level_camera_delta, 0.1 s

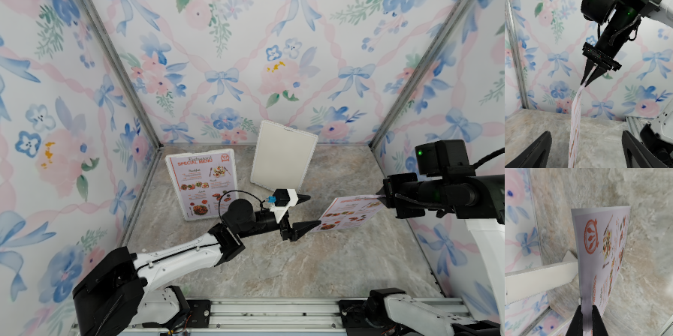R 355 484 294, -7 86 50, 11 51 -86, 8. L 152 486 251, 97 -14 18, 18 -2 -98, 69. Camera 797, 0 78 63, 100 0 0

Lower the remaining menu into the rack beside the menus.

R498482481509500501492 L508494501502501492501
